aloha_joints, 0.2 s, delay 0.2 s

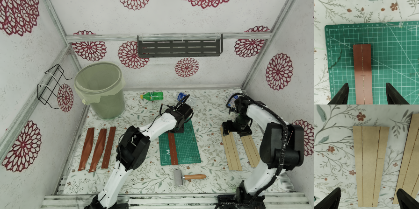R joints -11 103 73 -62 0 -4, 314 -365 79, 1 -1 -100, -11 -99 1, 87. L joints -47 135 114 -54 -15 -42, 385 -43 60, 36 -1 -93, -6 -100 -1, 56. Camera -104 68 878, 64 -3 -77, -7 -100 -2
[-0.813, 2.360, 1.984, -0.940, -0.257, -0.731, 0.60, -0.189, 1.801, 1.283, -1.075, -0.002, -0.068, 0.93]

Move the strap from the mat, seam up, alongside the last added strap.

[-0.826, 2.278, 1.940, -1.022, -0.200, -0.771, 0.60, -0.189, 1.801, 1.283, -1.075, -0.002, -0.068, 0.93]
